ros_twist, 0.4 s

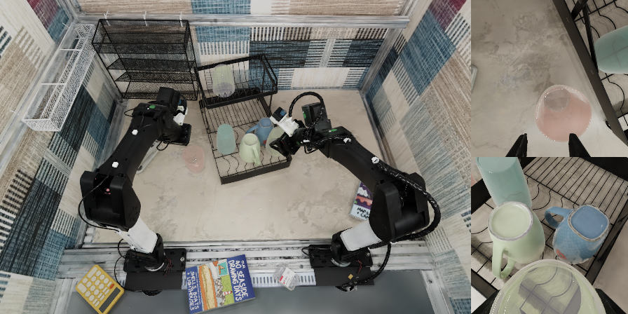R 367 -124 166, 48 53 -70, 77 -64 4, 73. L 365 215 176, 33 -11 -94, -19 -98 5, 36. Camera -156 28 920, 51 0 -86, -2 -100 -2

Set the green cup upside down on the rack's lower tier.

right_twist: {linear: {x: 0.009, y: 0.005, z: -0.041}, angular: {x: -0.01, y: 0.03, z: 0.05}}
right_gripper: {position: 0.033}
left_twist: {linear: {x: 0.005, y: 0.003, z: -0.025}, angular: {x: 0.04, y: 0.06, z: 0.05}}
left_gripper: {position: 0.036}
